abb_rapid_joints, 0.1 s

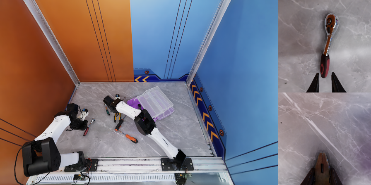R joints 51 154 138 -53 21 47, 422 114 15, 50 2 -87, 1 -100 -2, 27. L joints 10 75 46 -52 4 19, 230 338 67, 16 -3 -99, -14 -99 1, 21. Camera -131 -65 883, 65 0 -76, -1 -100 0
T_ROB_R: MoveAbsJ [51.1,153.6,137.7,-53.1,21.0,46.7], vmax, fine, tool0;
T_ROB_R: g_MoveTo 27.5;
T_ROB_L: MoveAbsJ [10.4,74.9,46.0,-52.2,3.8,18.6], vmax, fine, tool0;
T_ROB_L: g_MoveTo 21.4;

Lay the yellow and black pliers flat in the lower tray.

T_ROB_R: MoveAbsJ [51.5,151.9,138.2,-53.8,21.0,47.1], vmax, fine, tool0;
T_ROB_R: g_MoveTo 0.0;
T_ROB_L: g_MoveTo 20.5;
